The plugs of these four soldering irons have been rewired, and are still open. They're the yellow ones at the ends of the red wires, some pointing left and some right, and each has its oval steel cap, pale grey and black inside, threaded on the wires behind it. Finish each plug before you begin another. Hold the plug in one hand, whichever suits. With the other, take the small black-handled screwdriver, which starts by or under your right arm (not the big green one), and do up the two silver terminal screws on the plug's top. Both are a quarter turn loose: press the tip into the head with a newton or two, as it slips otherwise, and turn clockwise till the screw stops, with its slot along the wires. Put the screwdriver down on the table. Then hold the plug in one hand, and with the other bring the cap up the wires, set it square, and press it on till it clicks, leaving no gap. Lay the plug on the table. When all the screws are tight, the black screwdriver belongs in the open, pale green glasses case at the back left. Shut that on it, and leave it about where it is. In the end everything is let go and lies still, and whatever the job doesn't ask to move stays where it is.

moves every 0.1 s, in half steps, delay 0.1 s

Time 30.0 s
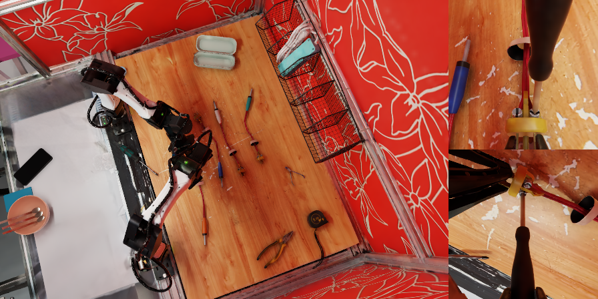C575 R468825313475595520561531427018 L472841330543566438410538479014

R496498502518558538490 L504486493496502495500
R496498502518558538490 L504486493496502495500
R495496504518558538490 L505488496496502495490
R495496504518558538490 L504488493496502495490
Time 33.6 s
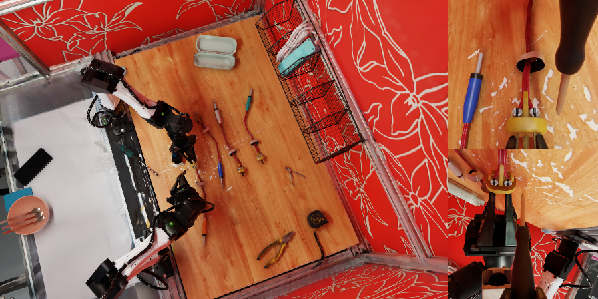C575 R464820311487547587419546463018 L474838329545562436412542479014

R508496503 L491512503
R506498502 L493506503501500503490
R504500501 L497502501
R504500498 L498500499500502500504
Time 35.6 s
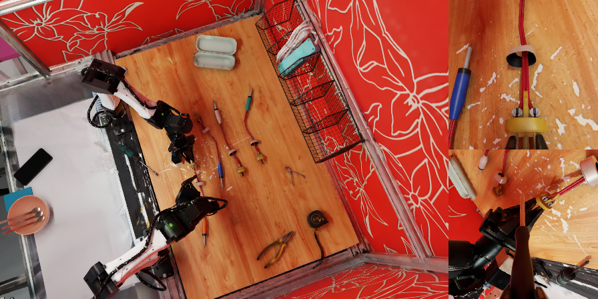C575 R474814302499564577476575438018 L472840329540565435409535478014

R561546461476448412490 L504494501487490534500
R569548464476448412490 L500496500487490537490
R572550466476448412490 L497498501489490538490
R577558467475448411490 L496496499489490538504
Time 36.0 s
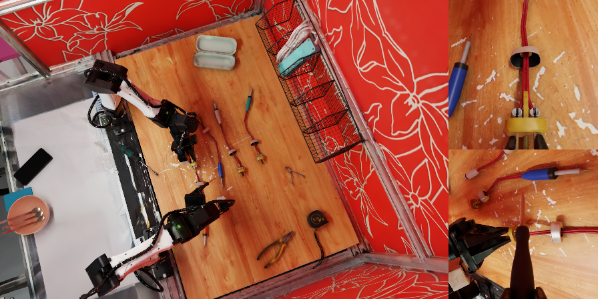C575 R486820296511570571520568430018 L473839329534567433406521473014

R578564465475448411490 L496496499488490540500
R584568467476448410490 L496498499489492536500
R590566468477446408490 L494498501492492531490
R590570473477446408490 L493496500495494523490
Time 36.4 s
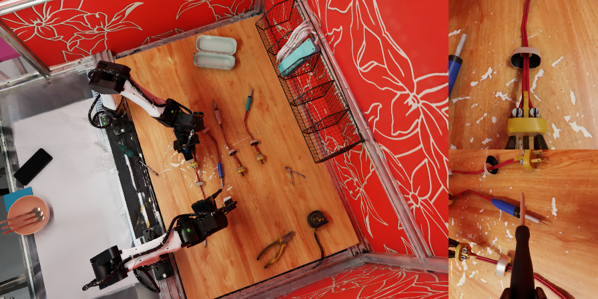C575 R497829290522571566554548431018 L474839329527568432405507470014

R589572477478446406490 L494496498497496515504
R571570487485452418490 L498494499496496509500
R557566494489460430490 L500494500497496508500
R536548504495470449490 L502494501498498506490
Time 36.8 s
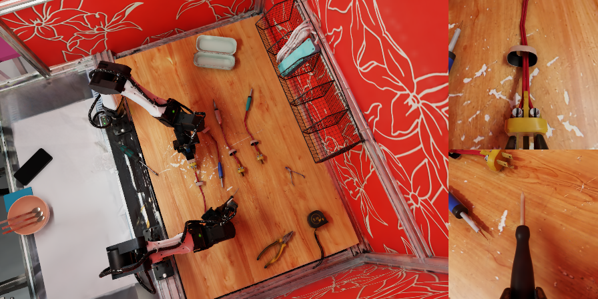C575 R509845284534569564581513443018 L473839329524568431405501468014

R523532513501478465490 L503494499
R512516515505486477490 L503496499499498502504
R502514511505490489490
R494512508505492496490
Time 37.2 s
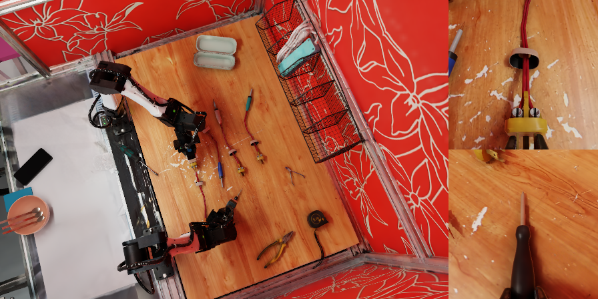C575 R514849285540564565586500448018 L473838329523568431406499467014

R490510508504494501490 L499502502500500500490
R486508507503494502490
R484508506504494505490 L499502502500500500504
R482510505504496505490
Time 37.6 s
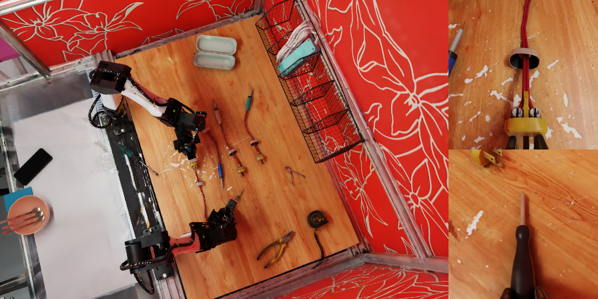C575 R515848285541563566586498449018 L473838329523568431406499467014

R482510505504496505490
R483510503502496504490 L499502502500500500490
R489508502
R493506503 L497502501500500500504
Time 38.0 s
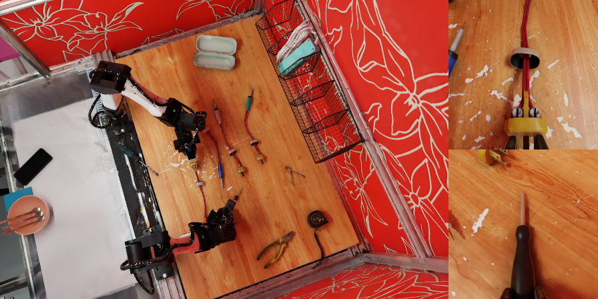C575 R513849286540563567587499450018 L473838329523568431406499467014

R494506501
R496506499
R497506498 L498500499500500500490
R497506498
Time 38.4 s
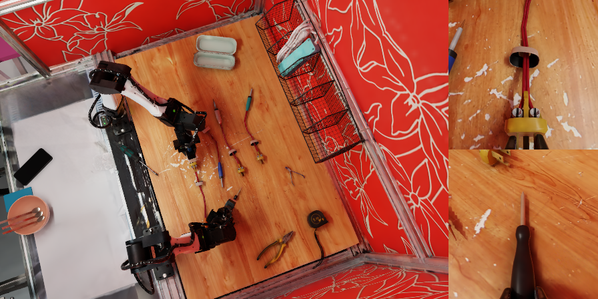C575 R513849286539562568587499450018 L473839329523568431406498467014

R497506498 L501500498501500498504
R497506498
R497504498
R497506498 L500498500501500498490
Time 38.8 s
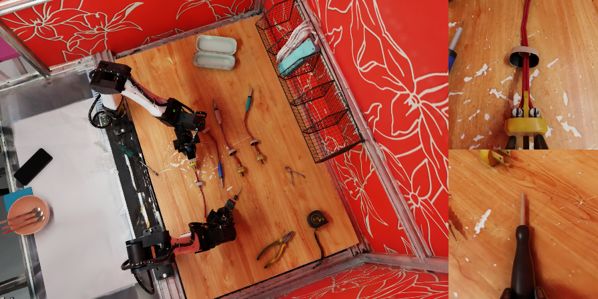C575 R513849286539562568587499451018 L473838329523568431406498467014

R497504498
R497504498 L500500500500500500504
R497504498
R497504498
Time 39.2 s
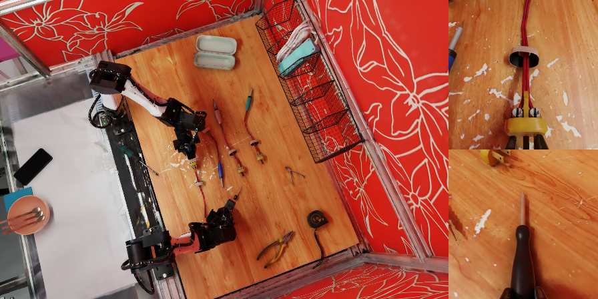C575 R513849286539562568587499451018 L473839329523568431406498467014

R497504498 L502498501501500498490
R497504498
R497504498 L502498501500500500504
R497504498
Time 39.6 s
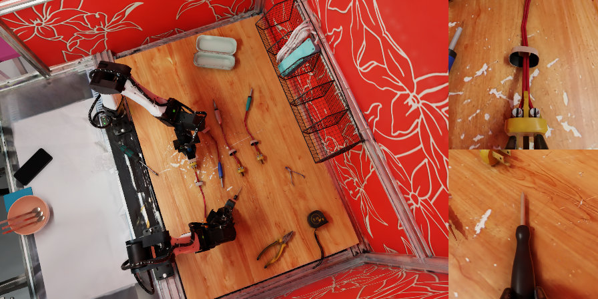C575 R513849286539562568587499451018 L473839329523568431406498467014

R497504498498500503514
R497504498498500503505 L501500498500500500490
R498502499499500502516
R508492503502500497509 L501498498500500500504
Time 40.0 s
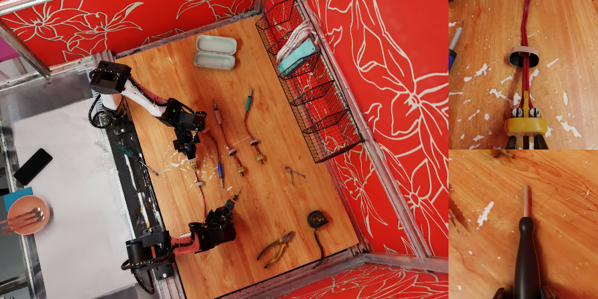C575 R512850285537564567587502451028 L473839329523568431406498467014

R509494501502500497513
R509494501501500496506
R507480497 L502498501500500500490
R504466493
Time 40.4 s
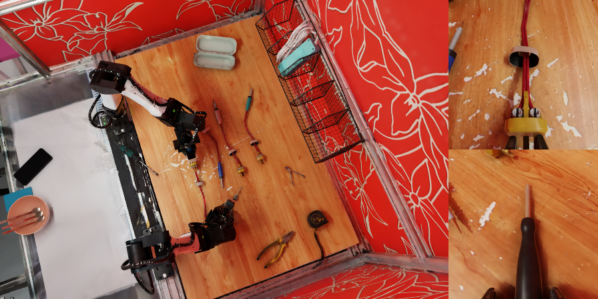C575 R511850286537564568587502451040 L473839329523568431406498467014

R499440490500496493500 L502498501500500500504
R498418489503490488500
R461406515504464472500
R418406544504440462500 L501498498500500500490
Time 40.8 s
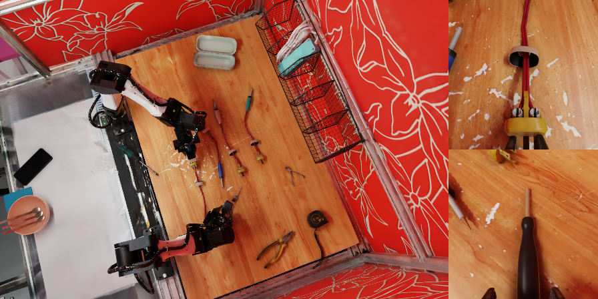C575 R510842283538563567588497453040 L473839329523568431406498467014

R376436579504420454500
R354466595504410454500 L501498498501500498504
R368514591502416461500
R398532582505426460500
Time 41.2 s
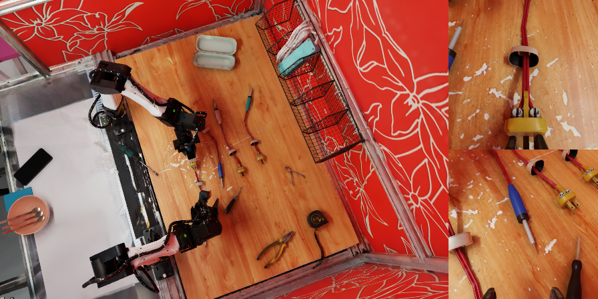C575 R490836297519558579597477493040 L473839329523568431406498467014

R448528561509450465500 L503500502501500498490
R483512548514468468500
R510484535518484473500 L502500501500500500504
R517470528517490478500
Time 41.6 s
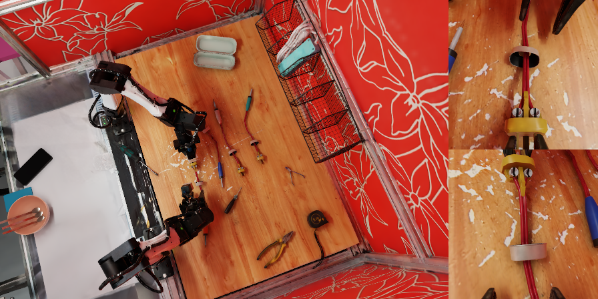C575 R481845302507559580595472513040 L473838329523568431406498467014

R513466520515494481500
R508472517513494487500 L500500500500500500490
R505476515511494491500
R503478514510494492500 L500500500500500500504
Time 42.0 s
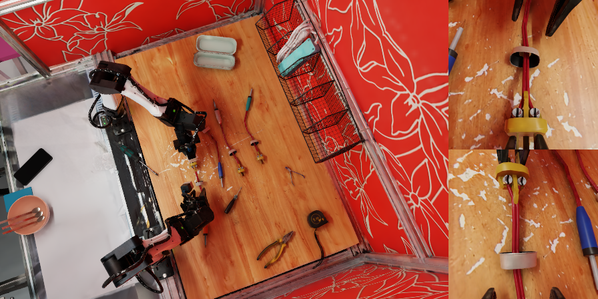C575 R483843304509556582593466513040 L473838329523568431406498467014

R500482512509494494500
R499484509508496496500
R498488506504498498500 L500500500500500500490
R499494502
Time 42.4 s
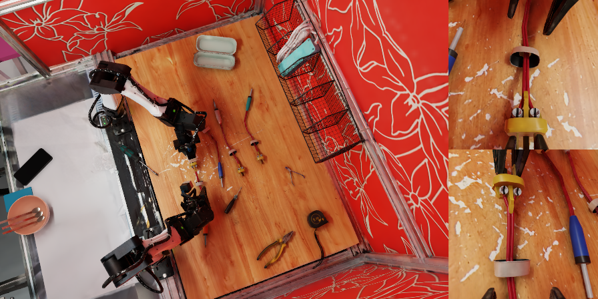C575 R483841305509553584592463514040 L473838329523568431406498467014

L500500500500500500504
hold
hold
L500500500500500500490
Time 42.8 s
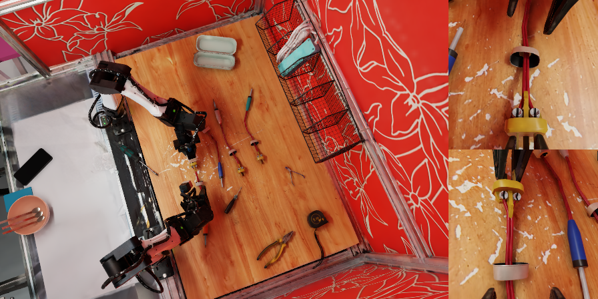C575 R483840305509553585591462514040 L473838329523568431406498467014

R499508509
R497514519499500502500 L500500500500500500504
R497520527
R502522526500502500500
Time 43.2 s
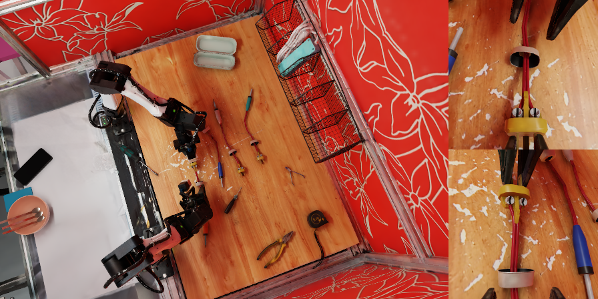C575 R481842308505553585591463518040 L473838329523568431406498467014

R509522523 L500500500500500500490
R513524520501506498500
R513524513501508498500 L500500500500500500504
R513522506501508498500
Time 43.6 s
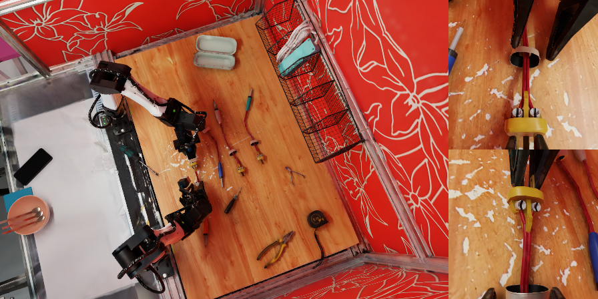C575 R480846311503553585591464519040 L473838329523568431406498467014

R513512502502508497500
R512506500501506496500 L500500500500500500490
R510502499499506497500
R508504498498506499500 L500500500500500500504
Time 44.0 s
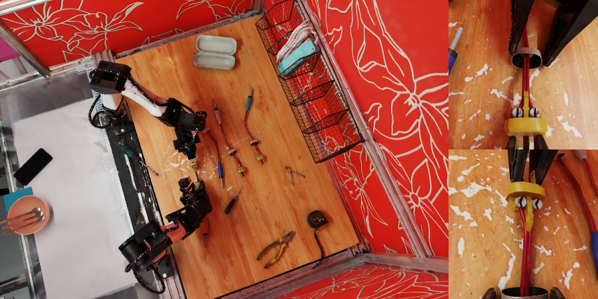C575 R481847312504552585591462518040 L473838329523568431406498467014

R508506498498506499500
R508506498498506499500
R507504497497506501494 L500500500500500500490
R502504497496504502494
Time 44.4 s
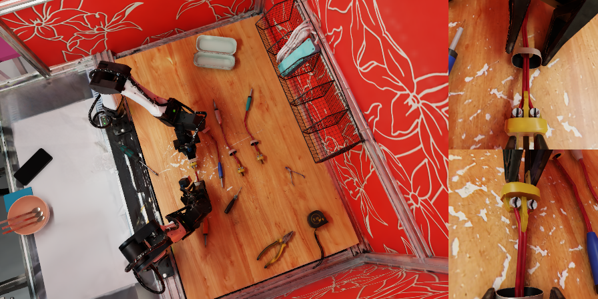C575 R482847312506552585591461517039 L473838329523568431406498467014

R499502497498502503492 L500500500500500500504
R498502499499502502495
R497502498499500502491
R497502498499500502492 L500500500500500500490
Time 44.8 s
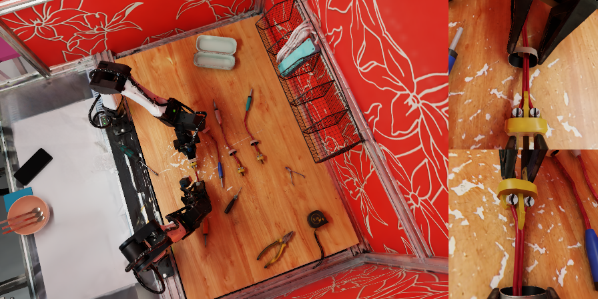C575 R482847312507552585591462516034 L473838329523568431406498467014

R497502498499500502492
L500500500500500500504
hold
hold
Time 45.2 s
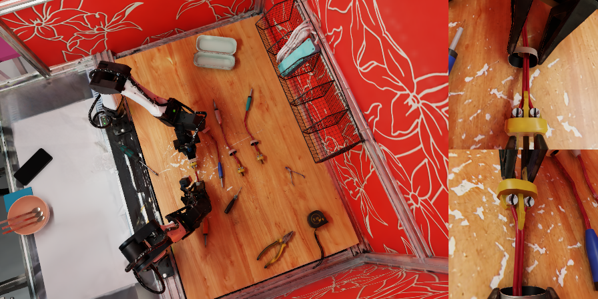C575 R482847312507552585591462516033 L473838329523568431406498467014

L500500500500500500490
R496500502498498499490
R496498507497496498490 L500500500500500500504
R492494516496492492490
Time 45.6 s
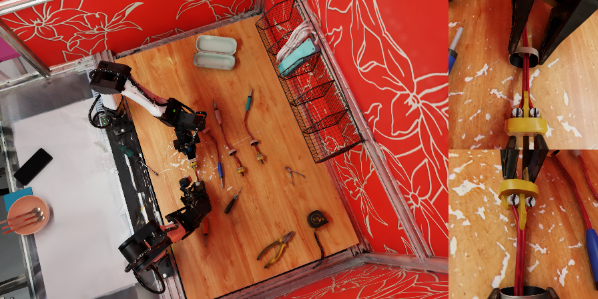C575 R481847312507553585591462517033 L473838329523568431406498467014

R493490524495490489490
R497486529496490488490 L500500500500500500490
R501482532497490486490
R502478533499494487490 L500500500500500500504
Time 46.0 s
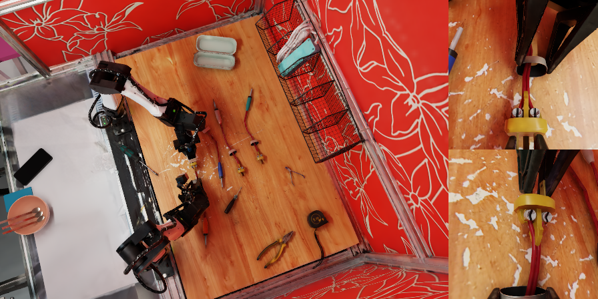C575 R478847315503555583589461522033 L473838329523568431406498467014

R503474535500496488490
R506474538502498489490
R506474538503500492490 L500500500500500500490
R509476534503502495490
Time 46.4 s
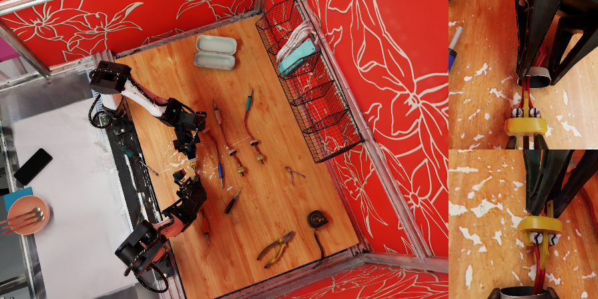C575 R477845319503557582587458525033 L473839329523569431406498467014

R508478532505502496490 L501500498498500499504
R508480527507500497490
R509480523507498497490
R507480522508498498490 L503498499499500497490
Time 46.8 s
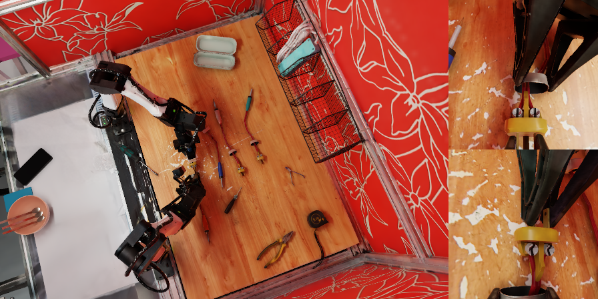C575 R477845320505558581588458524033 L473839329523569431406498467014

R507480522508498498490
R507480522509496497490 L501500498499500497504
R507480522508496496490
R504480519508496496490
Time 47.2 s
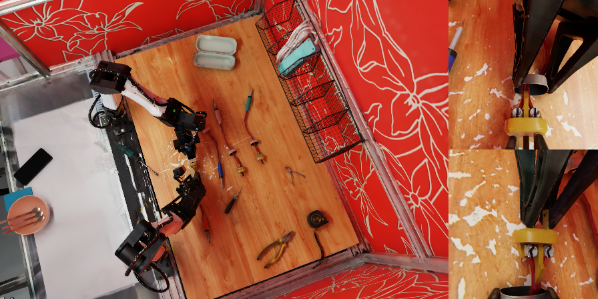C575 R477845320505558581588459524033 L473838329523568431406499467014

R503480517508496496490 L499500502500500500490
R501488510507496497490 L496504502
L493506503502500504504
R501502498 L493506503
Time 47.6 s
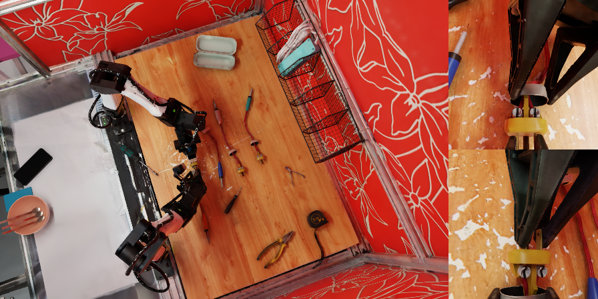C575 R477842323504554584586456524033 L474838329524568430406500467014

R502506494 L493504503
R502506494 L493504503502500504490
R502506494 L493504503
R501506496 L496504502501500503504
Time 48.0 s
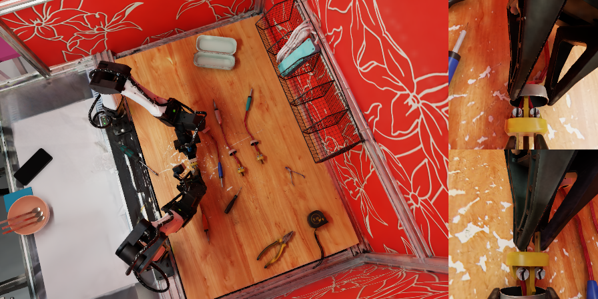C575 R477842323504554584586456524033 L474838329524568431406499467014

R501506496
R501506496
R499504497 L498500499500500500490
R499504497
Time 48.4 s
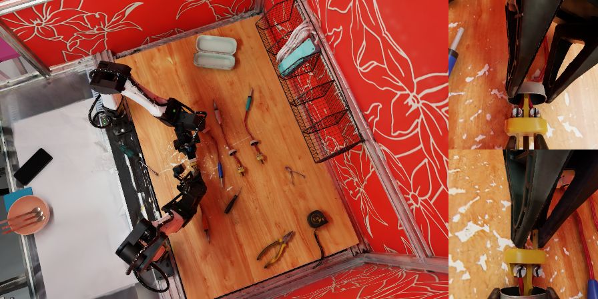C575 R477842323504554584586456524033 L473838329523568431406499467014

R498504496 L500500500500500500504
R499504497
R499504497
L500500500500500500490
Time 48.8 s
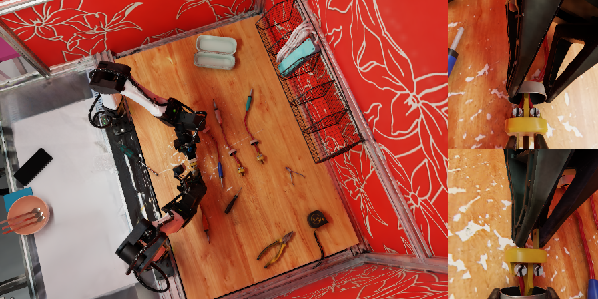C575 R477842323504554584586456524033 L473838329523568431406499467014

hold
L500500500500500500504
hold
hold
